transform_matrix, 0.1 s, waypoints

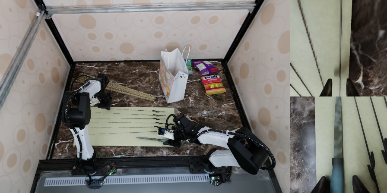R 146 -88 17, 7 61 -79, 99 -12 0, 41. L 356 249 27, -3 -13 -99, 100 -9 -2, 21. Camera -172 27 985, 53 -1 -85, -1 -100 0
right matrix: 0.100 0.992 0.073 0.146 0.784 -0.124 0.609 -0.088 0.613 -0.004 -0.790 0.017; gripper: 0.041
left matrix: 0.082 0.996 -0.033 0.356 0.987 -0.086 -0.134 0.249 -0.136 -0.021 -0.990 0.027; gripper: 0.021

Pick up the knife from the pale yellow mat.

right matrix: 0.106 0.992 0.069 0.146 0.791 -0.127 0.599 -0.088 0.603 -0.009 -0.798 0.017; gripper: 0.025
left matrix: 0.092 0.995 -0.036 0.355 0.986 -0.096 -0.140 0.249 -0.142 -0.023 -0.990 0.027; gripper: 0.020
